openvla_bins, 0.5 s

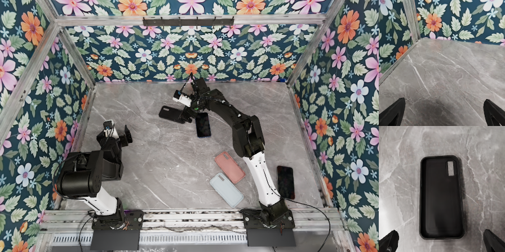R -26 -74 1095, -58 23 78, 35 -79 49, 95. L -343 16 1001, -21 -68 70, 98 -18 12, 95. Camera 970, -1 -51 -86

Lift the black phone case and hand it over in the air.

123 141 151 128 125 124 255 138 125 122 118 147 129 255
